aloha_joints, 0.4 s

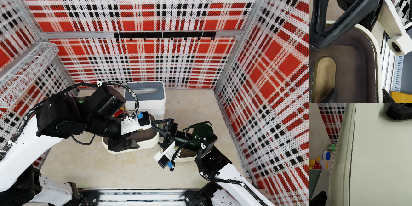R joints 31 48 33 12 -40 -91, 199 -58 322, 33 94 -2, 1 2 100, 95. L joints -56 89 116 -85 14 20, 151 3 357, 9 -56 -83, -99 -16 0, 49. Camera -53 -65 795, 64 0 -77, -1 -100 -1
[-0.986, 1.555, 2.021, -1.478, 0.237, 0.354, 0.52, 0.547, 0.833, 0.583, 0.209, -0.690, -1.587, 1.00]

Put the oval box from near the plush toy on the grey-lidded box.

[-0.987, 1.564, 2.025, -1.483, 0.225, 0.346, 0.08, 0.548, 0.835, 0.592, 0.233, -0.674, -1.578, 1.00]
